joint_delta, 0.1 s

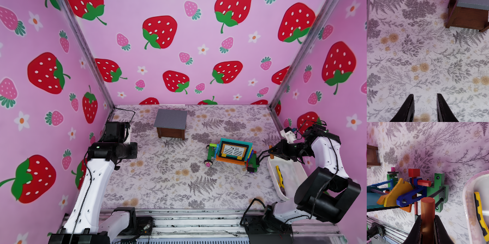R joints -32 84 69 -71 -36 -14, 278 -361 167, 38 46 -81, -18 -82 -55, 15. L joints -1 62 65 -62 -1 0, 264 301 219, 49 0 -87, -1 -100 0, 29. Camera -122 61 885, 64 0 -77, -1 -100 -1

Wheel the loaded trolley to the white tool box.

R494509512484505483485 L500500500500500500499
